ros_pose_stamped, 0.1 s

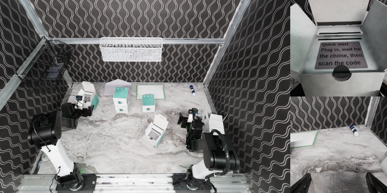R 368 -335 96, 96 -7 -28, -9 -99 -7, 92. L 472 360 57, 88 -19 -43, -20 -98 1, 92. Camera -123 -47 895, 63 -1 -78, -1 -100 1
right_pose: {position: {x: 0.3676, y: -0.3354, z: 0.0957}, orientation: {x: 0.798, y: -0.059, z: 0.599, w: 0.000}}
right_gripper: {position: 0.0924}
left_pose: {position: {x: 0.4717, y: 0.3595, z: 0.0573}, orientation: {x: 0.841, y: -0.084, z: 0.532, w: 0.058}}
left_gripper: {position: 0.0917}

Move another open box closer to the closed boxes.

right_pose: {position: {x: 0.3677, y: -0.3354, z: 0.0958}, orientation: {x: 0.798, y: -0.059, z: 0.600, w: 0.000}}
left_pose: {position: {x: 0.4772, y: 0.3585, z: 0.0538}, orientation: {x: 0.841, y: -0.082, z: 0.532, w: 0.058}}
left_gripper: {position: 0.0924}
